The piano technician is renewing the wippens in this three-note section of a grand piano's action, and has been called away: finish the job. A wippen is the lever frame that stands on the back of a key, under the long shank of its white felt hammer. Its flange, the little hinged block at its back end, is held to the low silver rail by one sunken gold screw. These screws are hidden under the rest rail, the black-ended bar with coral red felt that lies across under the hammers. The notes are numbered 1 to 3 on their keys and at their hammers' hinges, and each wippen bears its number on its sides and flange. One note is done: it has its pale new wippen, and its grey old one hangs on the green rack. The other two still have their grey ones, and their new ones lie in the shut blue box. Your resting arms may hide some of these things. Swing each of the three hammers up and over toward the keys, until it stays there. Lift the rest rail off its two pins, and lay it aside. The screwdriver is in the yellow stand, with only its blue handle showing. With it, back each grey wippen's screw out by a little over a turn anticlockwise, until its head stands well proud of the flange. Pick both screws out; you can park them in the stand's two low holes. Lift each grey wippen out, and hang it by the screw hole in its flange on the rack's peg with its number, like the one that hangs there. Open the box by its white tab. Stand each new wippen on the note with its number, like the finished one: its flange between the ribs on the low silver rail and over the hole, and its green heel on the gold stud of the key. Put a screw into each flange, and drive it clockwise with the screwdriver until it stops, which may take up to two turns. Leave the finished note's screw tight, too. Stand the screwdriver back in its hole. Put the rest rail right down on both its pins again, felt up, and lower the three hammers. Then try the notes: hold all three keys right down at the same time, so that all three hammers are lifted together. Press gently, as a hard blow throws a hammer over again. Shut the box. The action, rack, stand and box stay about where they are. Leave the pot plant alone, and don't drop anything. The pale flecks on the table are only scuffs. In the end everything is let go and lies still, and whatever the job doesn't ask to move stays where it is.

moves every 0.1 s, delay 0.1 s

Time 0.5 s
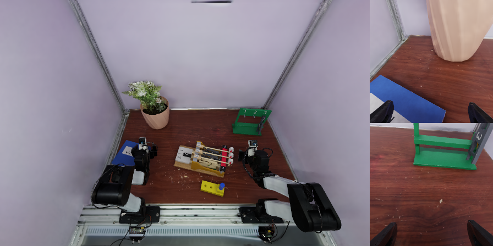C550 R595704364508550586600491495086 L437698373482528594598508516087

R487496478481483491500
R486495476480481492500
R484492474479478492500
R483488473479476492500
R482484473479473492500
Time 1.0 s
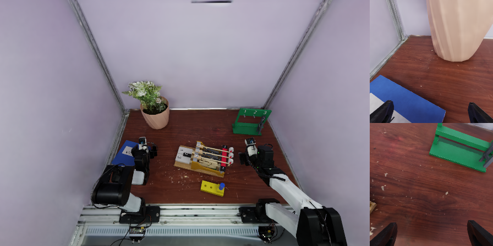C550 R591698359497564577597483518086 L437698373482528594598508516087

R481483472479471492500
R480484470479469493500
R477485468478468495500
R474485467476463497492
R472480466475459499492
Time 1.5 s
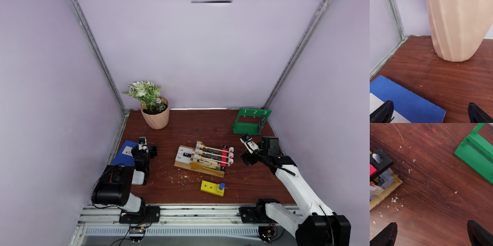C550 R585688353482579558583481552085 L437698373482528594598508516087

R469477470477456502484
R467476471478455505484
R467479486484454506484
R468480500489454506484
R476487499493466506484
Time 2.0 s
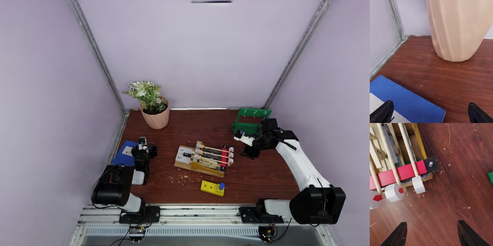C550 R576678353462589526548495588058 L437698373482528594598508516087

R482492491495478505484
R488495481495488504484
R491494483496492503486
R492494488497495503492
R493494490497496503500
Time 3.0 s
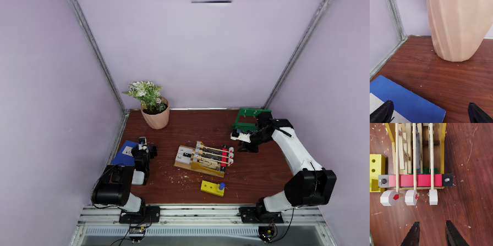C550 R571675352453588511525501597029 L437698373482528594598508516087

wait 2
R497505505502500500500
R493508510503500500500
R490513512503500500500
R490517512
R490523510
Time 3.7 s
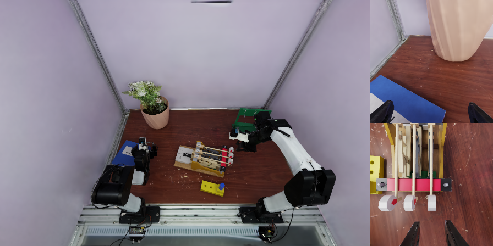C550 R569676353452587512523498597029 L437698373482528594598508516087

R489527510500503500500
R489531505498503499500
R490532501496503499500
R495524502497504499500
R499517504498504499500
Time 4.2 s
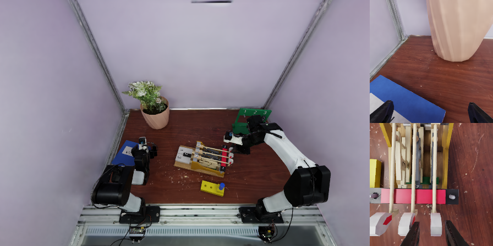C550 R563683354451587511521500598029 L437698373482528594598508516087

R502511505499504498500
R503510504499503498500
R503510502498503498500
R503510502498503498500
R503510501498502498495
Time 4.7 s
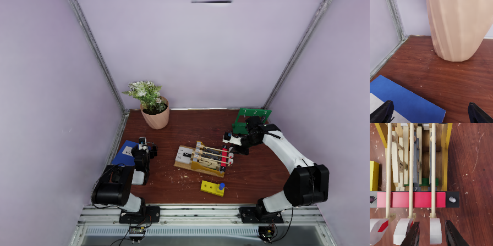C550 R563685354451587511523500597029 L437698373482528594598508516087

R503507501498501498495
R502503501499501499494
R501501500500500499494
R500499500501500500494
R500499500501500500494
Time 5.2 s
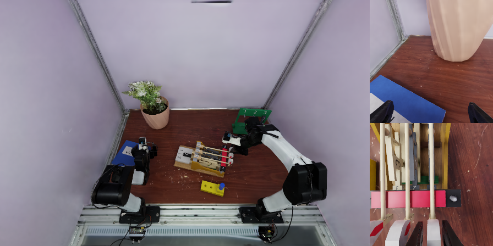C550 R563687355453588510525502597020 L437698373482528594598508516087

R500499499500500500494
R500498499500500500494
R500498499500500500495
R500498499500500500495
R500498499500500500495
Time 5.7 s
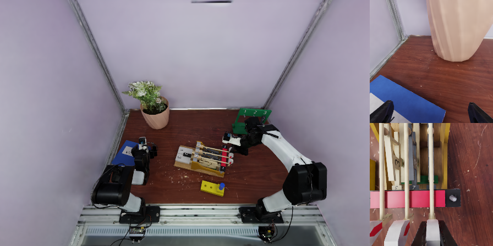C550 R564687355453588511525502597012 L437698373482528594598508516087

R500498499500500500495
R500499499500500500507
R492475496498500503500
R484451492496500505500
R471432499498500507500
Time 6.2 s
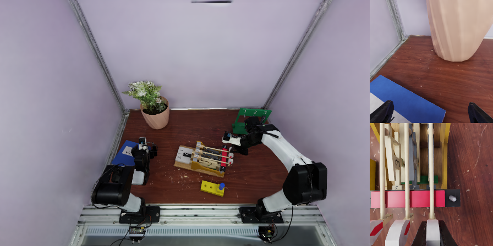C550 R563685355454588511525501597012 L437698373482528594598508516087

R460426505499500510500
R449437510500500511500
R441444515501500511500
R430454521503500513500
R421461525504500514500
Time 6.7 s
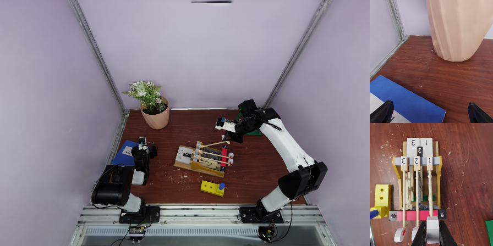C550 R548659359449585514525499597012 L437698373482528594598508516087

R415474528504500514500
R411484531505500515500
R414497529505500514500
R421506528504500513500
R434516521502500509500
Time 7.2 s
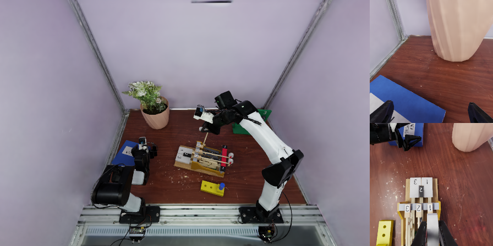C550 R518652366439577517526499597012 L437698373482528594598508516087

R443523515499499507500
R462518510499499505500
R477513507499499503500
R487508504
R491506503
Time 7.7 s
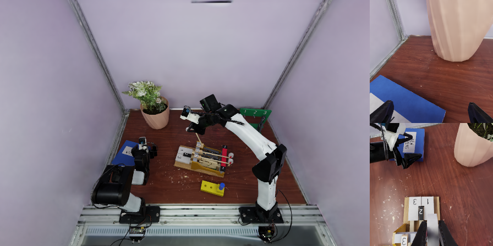C550 R503657370434573517525500597012 L437698373482528594598508516087

R492506503
R492506503
R493506503
R495505502
R497503501
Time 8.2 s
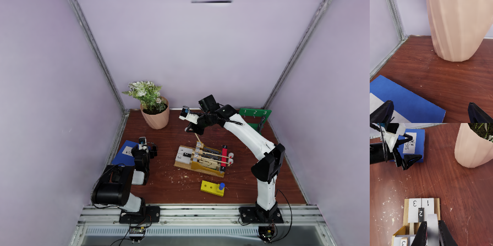C550 R502658370434573517525500597012 L437698373482528594598508516087

hold
hold
hold
hold
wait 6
R502500500500500500517
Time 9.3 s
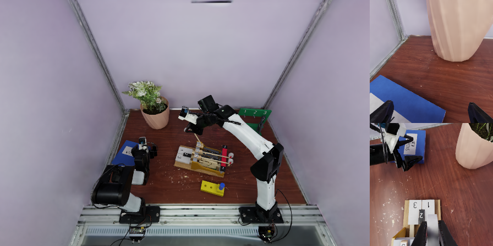C550 R501658371433572516524501597012 L437698373482528594598508516087

R502500500500500500517
R501500501500500500511
hold
R499498501
R499498501
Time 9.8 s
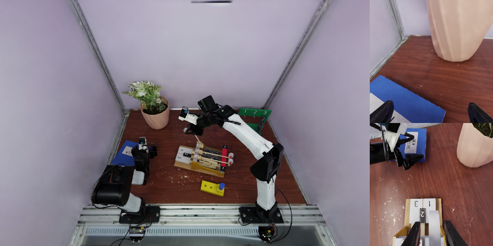C550 R501659370434573515524502597028 L437698373482528594598508516087

R514490494498500499500
R529482488495500497500
R543472481495500496500
R553462480497500497500
R559458479501499497500
R560453478505497498500
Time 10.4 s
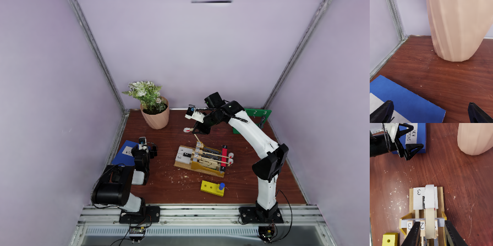C550 R513655368437577511528509596028 L437698373482528594598508516087

R557467479508497498500
R553484479510496497500
R551512473507496494500
R550528473506496492500
R550538473505496492500
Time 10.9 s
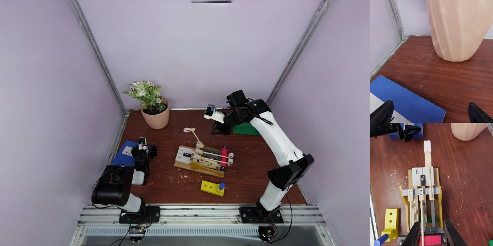C550 R535652361442580514529505596028 L437698373482528594598508516087

R552540475506496492500
R553540476506496492500
R552539477506496492500
R548537477506495493500
R546537477504494493500
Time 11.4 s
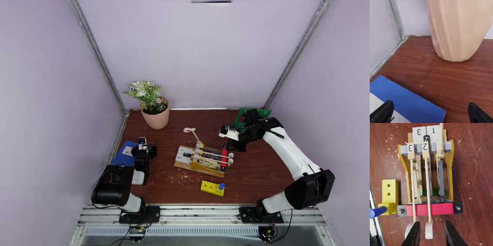C550 R556671350449586510530507595028 L437698373482528594598508516087

R530522485505494495500
R516508492506494496500
R506498498506495497500
R503496497505496498500
R503497496504497498500
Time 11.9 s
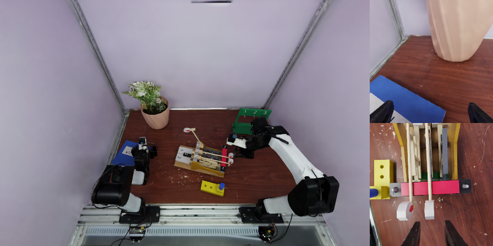C550 R566679346452587509528505596028 L437698373482528594598508516087

R503497496503497498500
R502498496502498498500
R502500497
R501501497
R500501497
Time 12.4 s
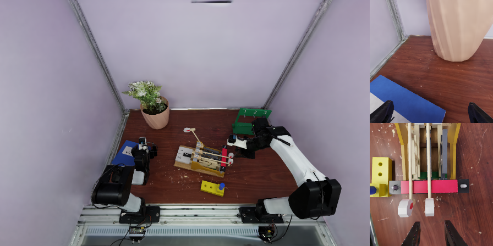C550 R566678346453587512525501597028 L437698373482528594598508516087

R500501498
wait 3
R495505504502500501500
R490510509505499501500
R485521506502499501500
R482526504500500500500
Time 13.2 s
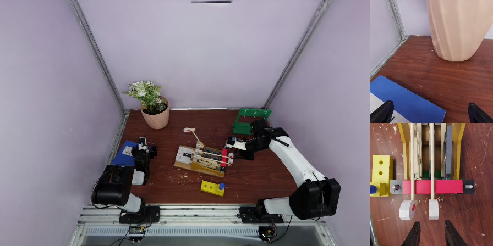C550 R565681344453588510523501597028 L437698373482528594598508516087

R487519505
R493509508501503501500
R497503508500503501500
R498502506
R498502505
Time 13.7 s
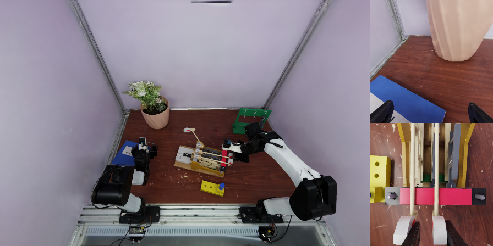C550 R562686344454588510522501597028 L437698373482528594598508516087

R498502505
R498502505500502501495
R498501503500501501495
R498500502500501501494
R499501500500500500494
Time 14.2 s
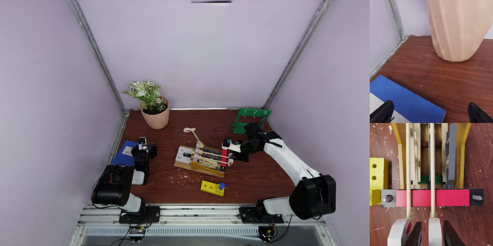C550 R561687346453588511525501597023 L437698373482528594598508516087

R499501500500500500494
R500501499500500500494
R500501499500500500494
R500500499499500500494
R500500499499500500495
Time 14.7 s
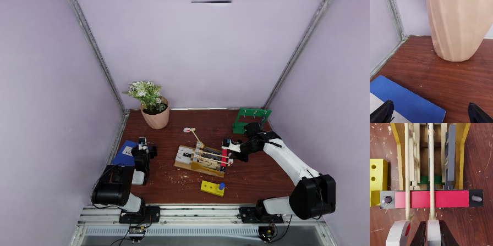C550 R561687346453588511525501597013 L437698373482528594598508516087

R500500498499500500495
R500500498499500500495
R500500498499500500495
R493476494497499502507
R485452491495499505500
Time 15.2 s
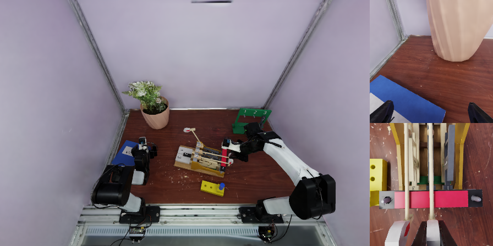C550 R561687346453588511525501597012 L437698373482528594598508516087

R472432499498500507500
R460423505501500510500
R447431511503501511500
R438439516503501512500
R426449522505500514500
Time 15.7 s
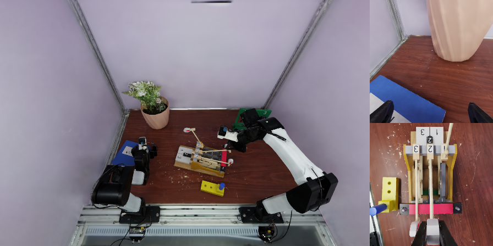C550 R550664349451586512525500597012 L437698373482528594598508516087

R418458526505500515500
R413472528506500515500
R410483529506500515500
R417497527505500513500
R424507525504500511500
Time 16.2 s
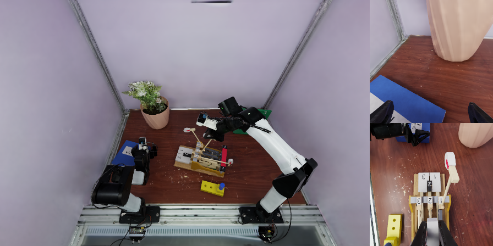C550 R521651356439577516525500597012 L437698373482528594598508516087

R438517518502500507500
R449524512499500504500
R469519507
R484513503
R494508500
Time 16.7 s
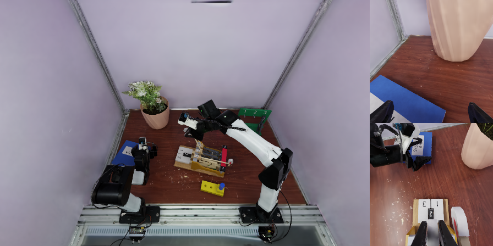C550 R500656362432571517524501597012 L437698373482528594598508516087

R498506499
R498506499
R498506499
R499506500
R499506499
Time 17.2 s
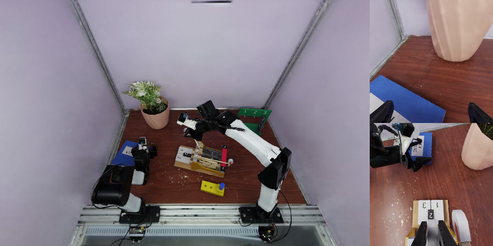C550 R499657362432571517525501597012 L437698373482528594598508516087

R500505499
R501504499
R501504499
R502504499
R502504499
R502503499
R501503499
R501502499
R501502499
R501502499
R502502499
R502502499
R502502499
R502502499
R502502499
R501502499
R501502499500500499517
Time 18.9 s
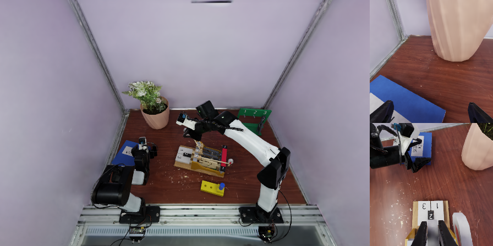C550 R498657362432571517525501597012 L437698373482528594598508516087

R501502499500500499517
R500499501501500500511
R494485508506500505500
R493480509508500506500
R493480509508500506500
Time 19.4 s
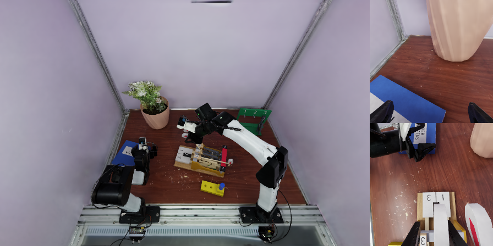C550 R501663359438577511525507597028 L437698373482528594598508516087

R508472502505500505500
R523466495502500503500
R540459488500500501500
R552453483500499500500
R558452482501499499500
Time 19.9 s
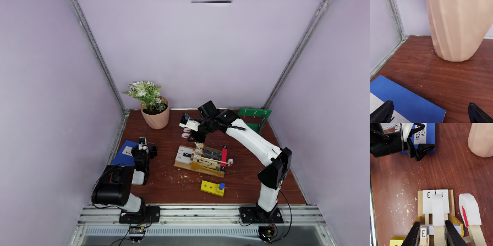C550 R506658359437577511526507596028 L437698373482528594598508516087

R559456481502498498500
R558478481503497497500
R557498480505497496500
R556522475503497494500
R553536473502497493500
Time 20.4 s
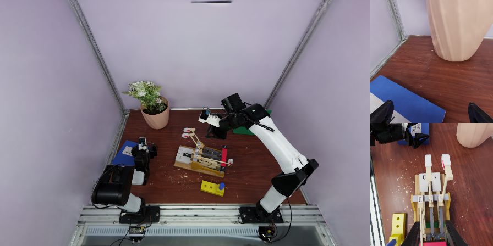C550 R528648354440579516528502596028 L437698373482528594598508516087

R551542474502497493500
R550544476502497493500
R550543477503497494500
R549542478503496494500
R547541479502496495500
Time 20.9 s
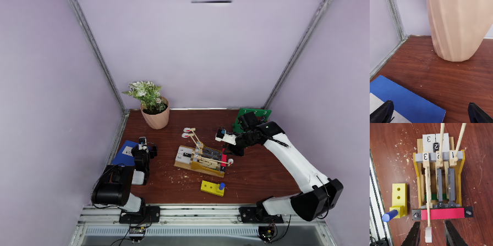C550 R550667342449585512529504596028 L437698373482528594598508516087

R544539480502495495500
R529525486502495497500
R513511492503495499500
R503500498503495500500
R501500497502497501500
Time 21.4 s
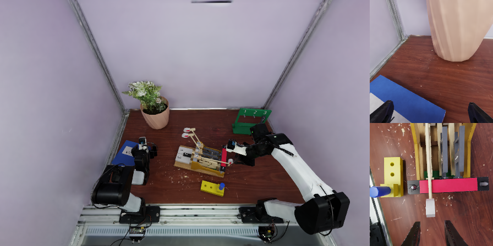C550 R564679337454588511528503596028 L437698373482528594598508516087

R501500497
R501500496
R500500496
R499500497
R499500498
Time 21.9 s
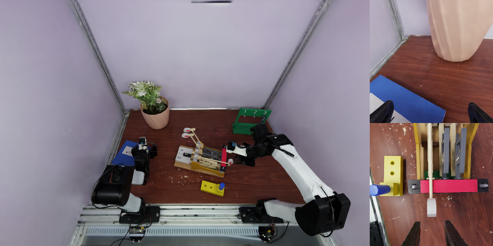C550 R564679336453588511525501597028 L437698373482528594598508516087

hold
hold
hold
hold
R496505506502500500500
R492510512504500500500
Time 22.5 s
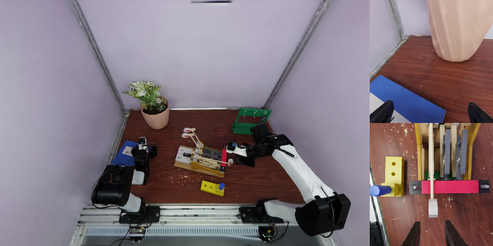C550 R563679336453587511525501597028 L437698373482528594598508516087

R488520509502500500500
R484527504499501499500
R488521503
R493512505
R498503509501503499500
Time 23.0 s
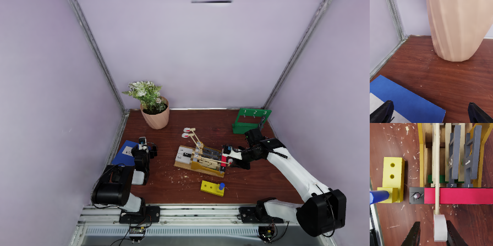C550 R559686335452587510523502597028 L437698373482528594598508516087

R499503507
R500504505
R500504504
R500504503499501498495
R500502502499501498495
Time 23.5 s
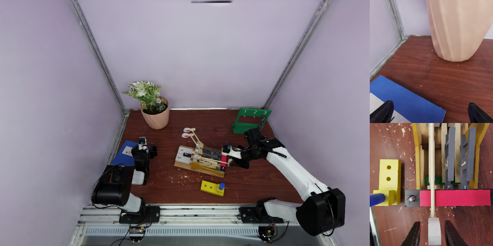C550 R559686337452587511525501597027 L437698373482528594598508516087

R501501501500501499494
R501499501500500500494
R500498501501500500494
R500498500501500500494
R500498500501500500494
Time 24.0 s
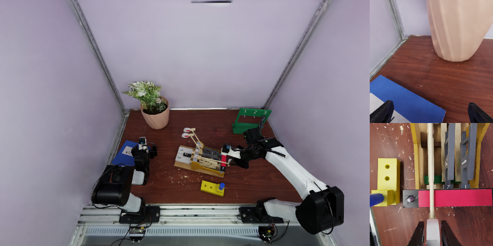C550 R559687337453588511525502597017 L437698373482528594598508516087

R500498500500500500494
R500498500500500500495
R500498500501500500495
R500498500501500500495
R500499500500500500495
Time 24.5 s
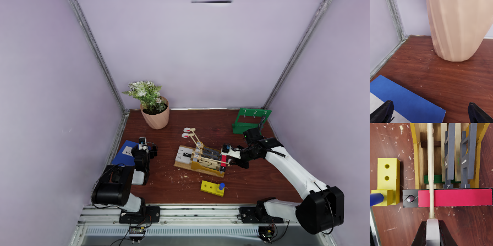C550 R559687337453588511525502597012 L437698373482528594598508516087

R493475497498500502507
R486452494497500504500
R472433502499500507500
R462429508500501509500
R450438514501501510500
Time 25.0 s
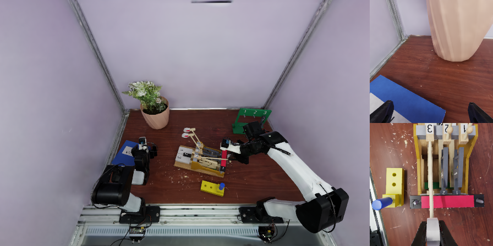C550 R554673339452587512525500597012 L437698373482528594598508516087

R441444519503501511500
R431454524505501512500
R422461528505501513500
R416474530505501514500
R411484532505501515500
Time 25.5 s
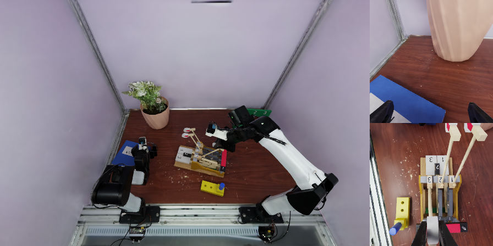C550 R532653344444582515525499597012 L437698373482528594598508516087

R416497530505501514500
R422507528504501512500
R436519522502500508500
R447527516499500504500
R466522511
